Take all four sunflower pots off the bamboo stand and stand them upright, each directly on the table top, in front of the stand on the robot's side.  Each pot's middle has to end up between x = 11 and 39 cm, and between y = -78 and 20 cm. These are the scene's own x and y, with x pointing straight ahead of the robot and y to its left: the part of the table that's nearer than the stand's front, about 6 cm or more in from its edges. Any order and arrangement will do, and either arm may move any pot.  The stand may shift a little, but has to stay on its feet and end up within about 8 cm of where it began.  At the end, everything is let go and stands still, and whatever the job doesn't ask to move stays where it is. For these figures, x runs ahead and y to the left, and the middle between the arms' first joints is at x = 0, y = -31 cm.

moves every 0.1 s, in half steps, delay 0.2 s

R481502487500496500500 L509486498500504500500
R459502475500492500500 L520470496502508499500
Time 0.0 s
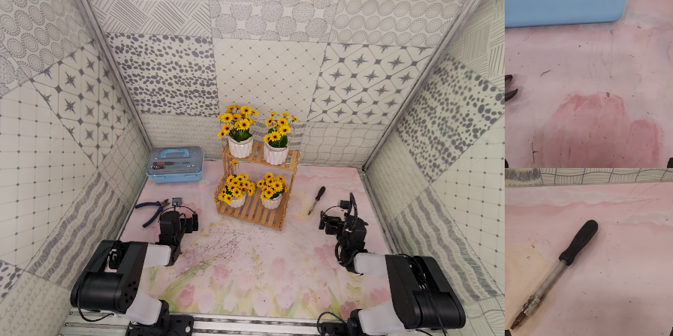C548 R589694360507541591600501492094 L431701363492550586600504507094

R437504459500488500500 L534446494504512499500
R431494454504488499500 L547426493507516499500
R453488467506494500500 L541440496504516499500
R466490474506498500500 L541440496502516499500
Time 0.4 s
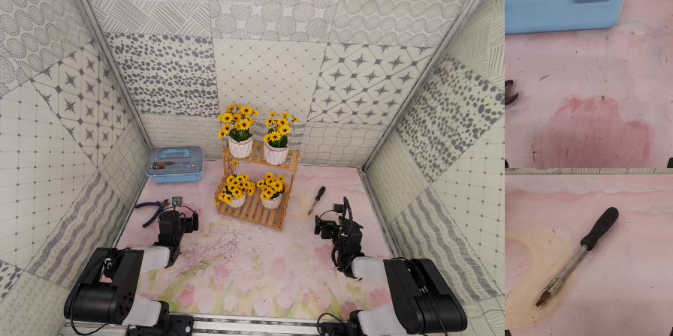C548 R578696354499543590600500502094 L436693362496547588600504503094

R473488478507500502500 L543440494497518500500
R480490483506500500500 L540452494497514500500
R465488478507498502500 L534456497500512500500
R450486470508496501500 L524474495497510500500
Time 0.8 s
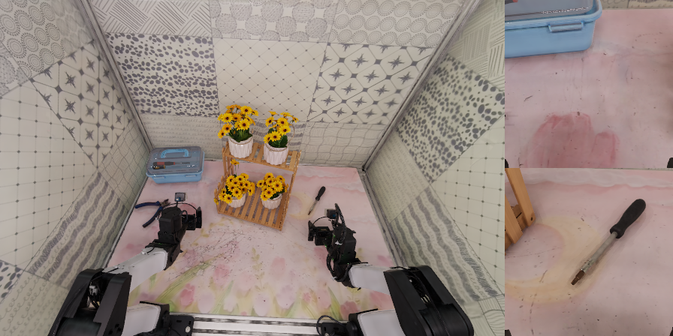C548 R572697350496544590600500505094 L441683361503545589600502496094

R444486467508494503500 L520478496496508501500
R444486467508494503500 L523464499500510500500
R447484470508496503500 L525454502504510499500
R434488465508494503500 L528450502504512499500
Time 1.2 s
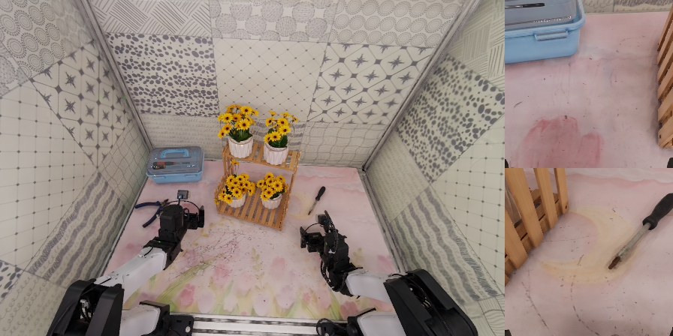C548 R562698344488543589599499513094 L444681360506547588600502492094

R459486475508500503500 L523460501503508500500
R460488479508502503500 L528452502503510500500
R453488480508500503500 L535444501506514500500
R434490473508496503500 L543432500506516500500
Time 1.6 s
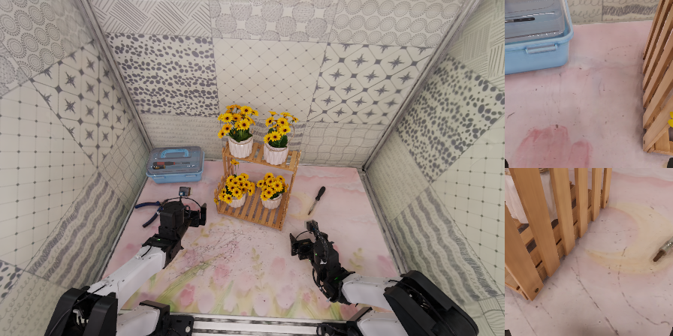C548 R552698339482543589598499520094 L447677361510546588599502488094

R454492484507500505500 L533442501506512500500
R455488491507502505500 L535442504506512500500
R445482498509500508500 L538442504503514500500
R421482495511494506500 L546432504504516499500
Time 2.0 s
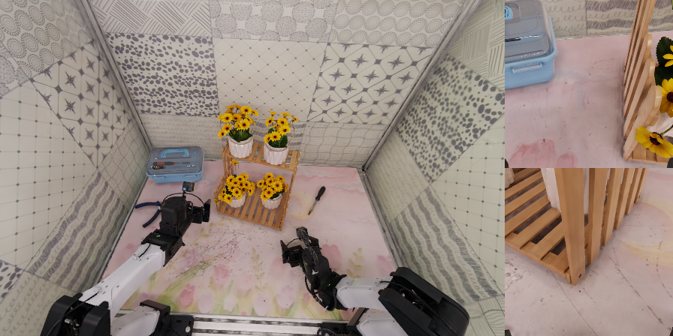C548 R543699334478543587597498525094 L452670361515544589599501483094

R442484498508496506500 L535442504504512499500
R443482505509498508500 L537446505503512500500
R435480511509498508500 L538448507501514502500
R414486511508492506500 L547434512503516500500
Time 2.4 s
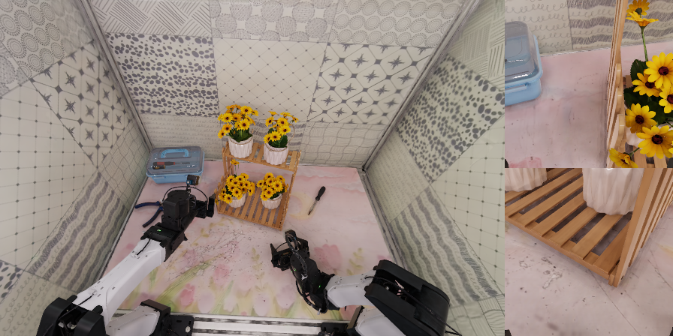C548 R533700332472542586595497532094 L458662362520542588597500478094

R437484510507494508500 L536450511503512500500
R443484523508494509500 L537458512501512502500
R440488534507492508500 L540460515498512501500
R419490541507486508500 L550446520501514502500
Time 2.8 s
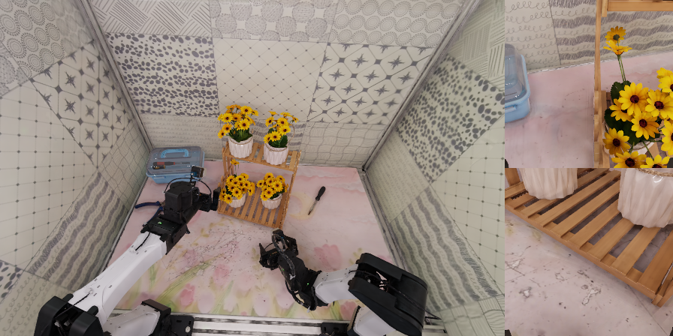C548 R522700333467541585593498537094 L463653364525540588596500473094

R437486531507486505500 L539454514503512500500
R446486542507484505500 L536456517503512500500
R450488555505482503500 L537460521501512502500
R441492573505480503500 L548450530501512502500
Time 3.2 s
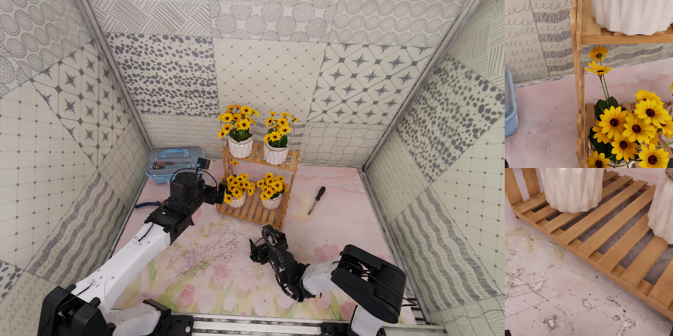C548 R511700340460539583590499544094 L469646368530539587595499467094

R454490551505484503500 L538458520501510502500
R463492549504482502500 L534462521501508502500
R473494551503484500500 L528470523500508503500
R472494559503484500500 L531470529501508502500
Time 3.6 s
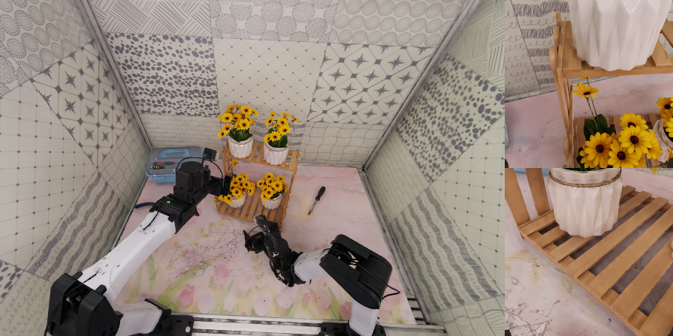C548 R506700348455538581587500548094 L474641372533538586593499464094

R479498555503486500500 L530472525501508502500
R481504536502488499500 L524478516501506502500
R483508526500488497500 L522480513501506502500
R486506523500490497500 L518482511
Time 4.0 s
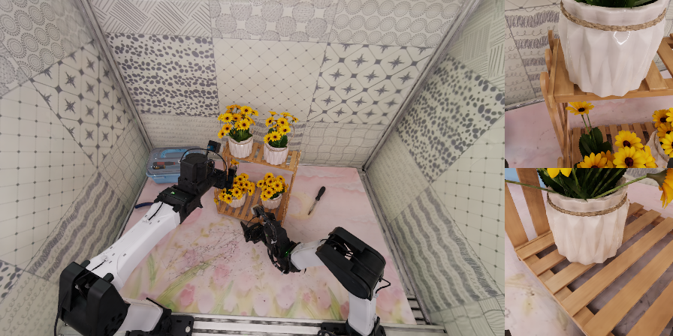C548 R502698358450536579585501553094 L478637377535538586593499463094

R490502525500492497500 L515482511
R494502524500494497500 L516484510
R494504521500494497500 L515484508
R494506521500494497500 L515484508
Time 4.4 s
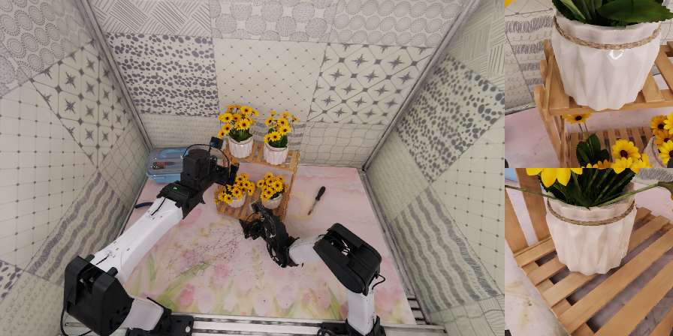C548 R501698361448536577583501556094 L479636379535538586593498462094

R494506521 L514484509
R496504517 L514486507
R496504511 L511488504
R495504507 L510492502
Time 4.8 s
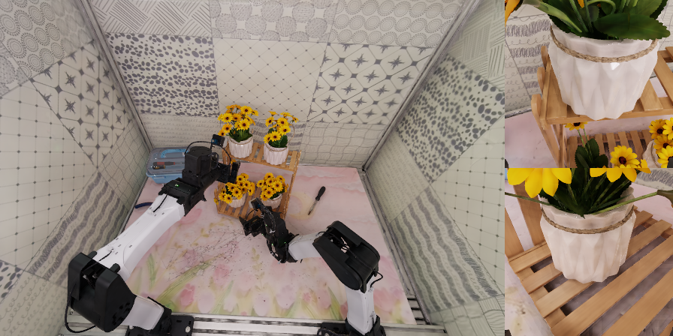C548 R501698363447536576582501557094 L480635380536538585592498462094

R497504505 L508490501
R498502507 L508490501
R498502507 L508490501
R500502506 L506490500
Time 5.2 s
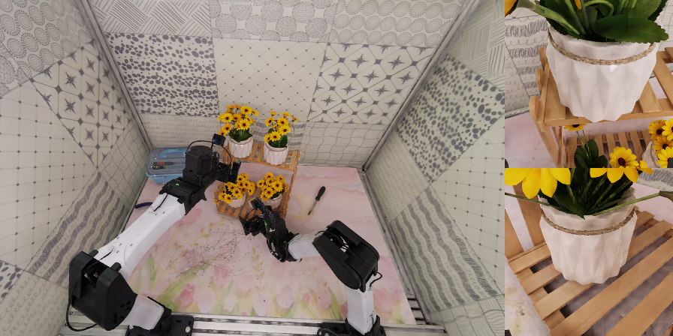C548 R501699364446537576582500558094 L481635380536538585592499461094

R500502503 L503494500
hold
hold
hold
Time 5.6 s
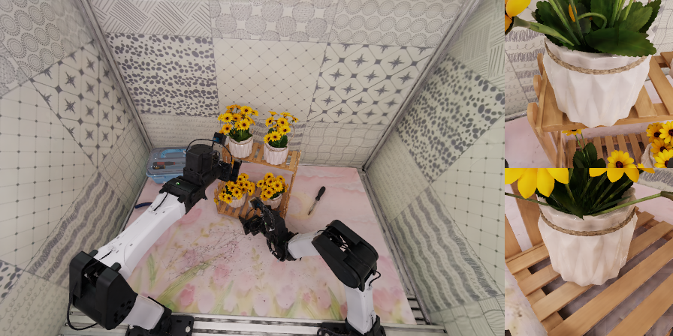C548 R501699364446537576582500558094 L481633380536537585592499461094

hold
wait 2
R485504519 L513500521500502500500
R468508536 L523500541
R454510557 L533502562
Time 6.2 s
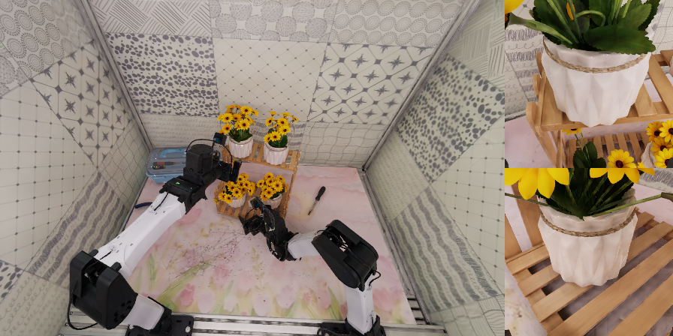C548 R500699365446537576582500558094 L482634381537538585592499460094

R452512563 L537506569
R463510549 L528504553
R470510542 L522500547
R473512539 L518498542
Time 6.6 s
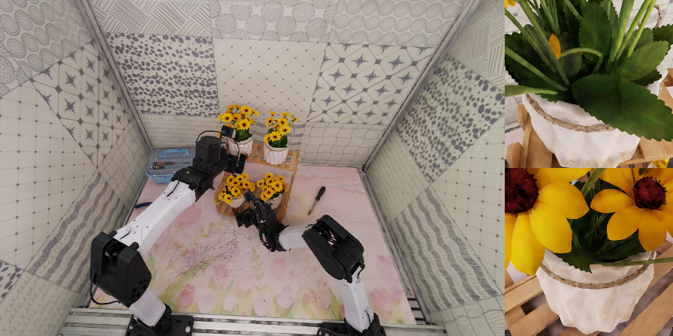C548 R491699375446534577582500558094 L488634392537538585592500460094

R472512543 L518498545
R473512542 L518504545
R478514535 L516510539
R480512531 L515510538
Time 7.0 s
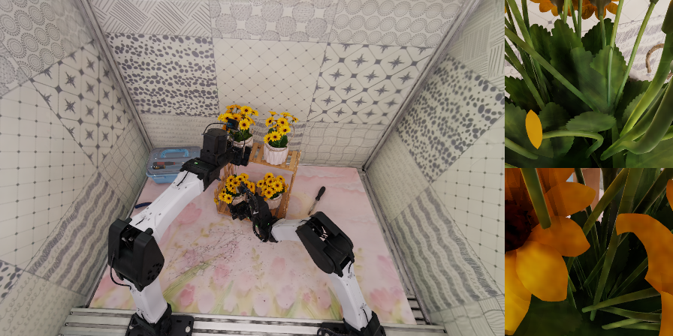C548 R486699383446535577582500558094 L491633399538537585592500460094

R487512519497498497475 L510508523497502500476
R495512507497498497475 L502508511497502500476
R500512500497498497483 L498508501497500500482
R502512499497500497483 L498508501497500500482
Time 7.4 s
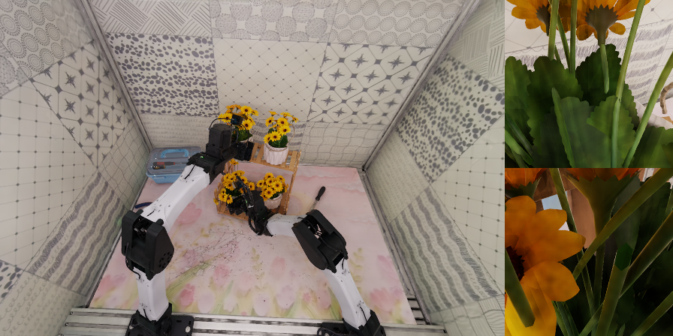C548 R483699387446535576581500558087 L493633404538537585591500459089

R502512499497500497483 L497508503497500500482
R503500497 L497496500
R503488497 L497482500
R505470496 L499460496
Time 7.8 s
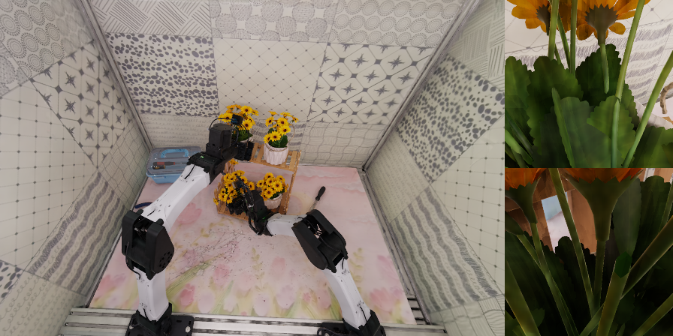C548 R483699387446535576581500558087 L493633404538537585591500459089

R508452493 L498440494
R508454493 L498442494
R506454495 L495446497507498496490
R506456498 L496458498509498495490
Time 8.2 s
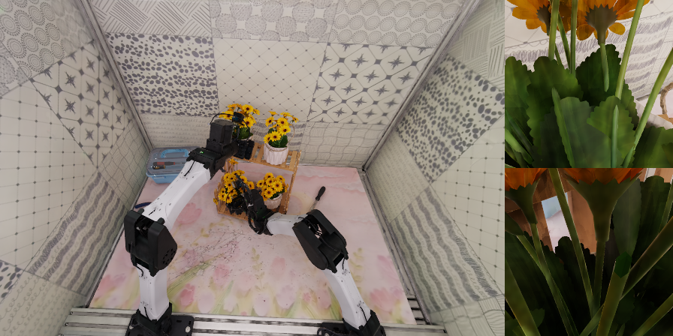C548 R484699386446538575581500558087 L493631403538542582591499459089

R504456499 L497464500510498494490
R504456499 L497460503513498494490
R504456499 L498456504515498492490
R503456500504500505490 L498456504515498492490
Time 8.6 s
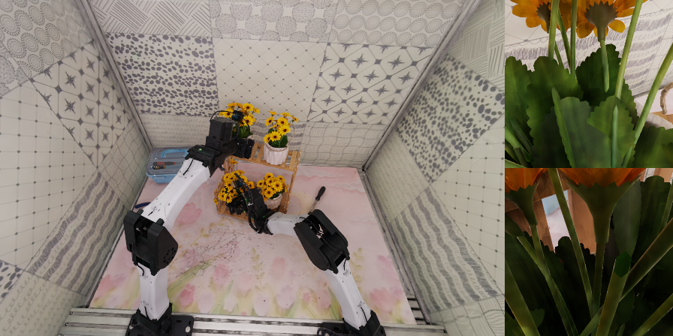C548 R484699386447539575581499558087 L493631403537544581591499458089

R500458503508500506490 L498460504513498494490
R497460505509500508490 L498464501510498494490
R495462507509500508490 L496472498507498496490
R492466507509500508490 L495478497
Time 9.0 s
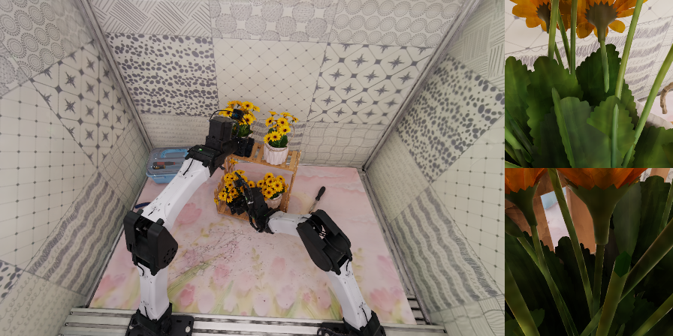C548 R485698385447542574581499558087 L493629404538541583591499459089

R494470505509500508490 L496480495
R494478505508500506490 L496484495
R495486504504500505490 L496484495
R497494503 L496486495
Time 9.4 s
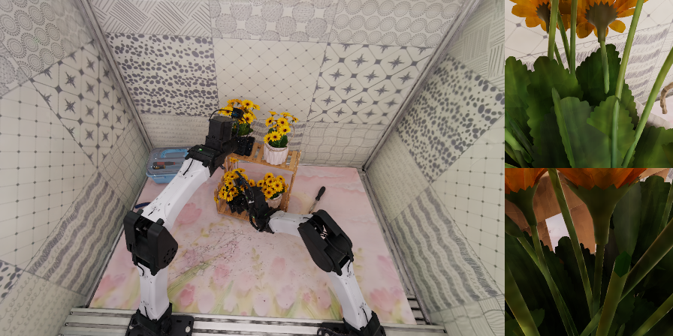C548 R485695386446538575581499558087 L494628404538539584591499459089

L498486494
L498490494
L497494497
hold
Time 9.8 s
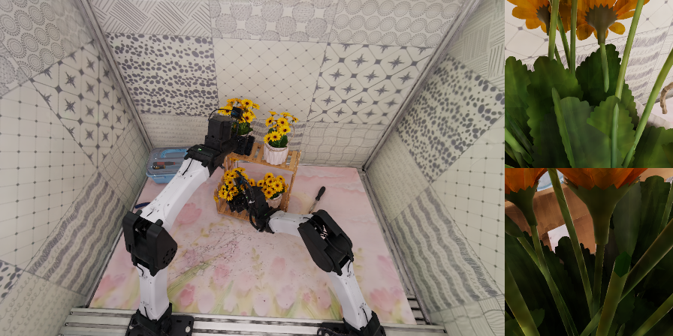C548 R485694386446537576581500558087 L493626403539538584591499459089

L501508502
L501510502
L500512503
L501512502
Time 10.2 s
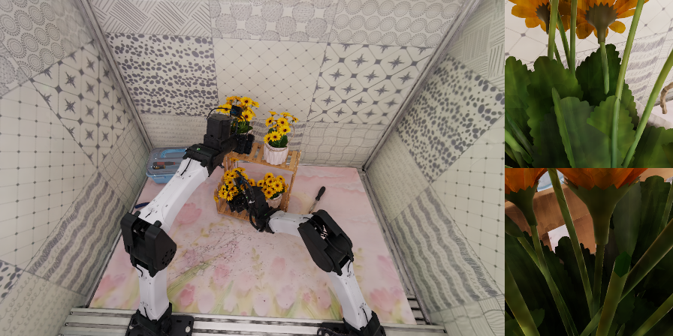C548 R484694386446537575581500558087 L493625403539537584591499459089

L501510502
L501510502
R504498486 L493508480
R510496472 L483506459
R517494456 L472504432
R525494446 L466492418
R516496451 L472482432506500498490
R512498447 L472488437507500496490
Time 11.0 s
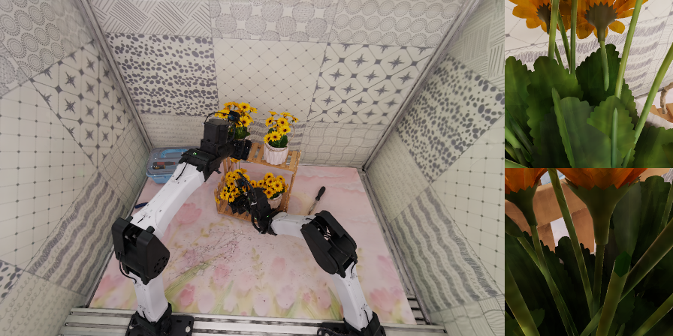C548 R488693382446538575581500558087 L489628394538542583591499459089

R514500443501500502490 L471508440506500498490
R518504436 L463530434
R516504454 L475526456
R516500454503500500490 L471526461504498499490
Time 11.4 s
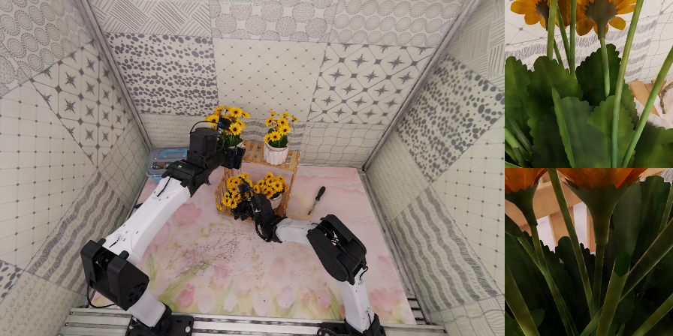C548 R490692372444537574580500560087 L483627381538540583591499459089

R520502450 L466532464
R527506437502500499490 L453552453
R516506451 L462538469
R517506453500498500490 L465536475504498499490
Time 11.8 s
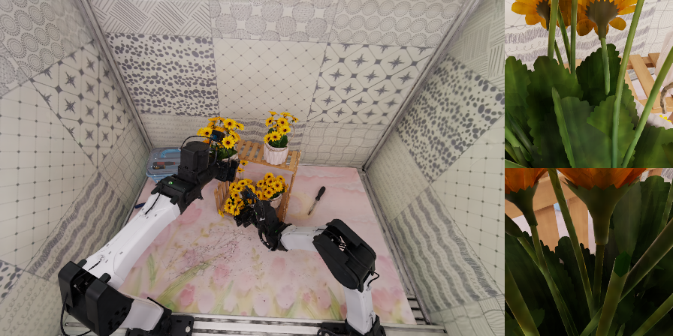C548 R492691365443537574579500561087 L477632372536540584592499461089

R524508452500498500490 L466540474
R534514438499496498490 L457562463
R523514450 L469550474
R522514452499494498490 L472546477503502500490
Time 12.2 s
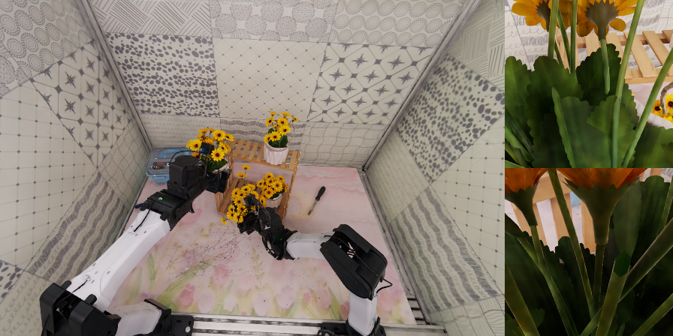C548 R496690358442536573578500562087 L469639367534540585593498463089

R526516448500494500490 L473550478506504500490
R537522439499492498490 L461568471
R526522451499494498490 L470556478
R526520453499492498490 L476556481504504502490
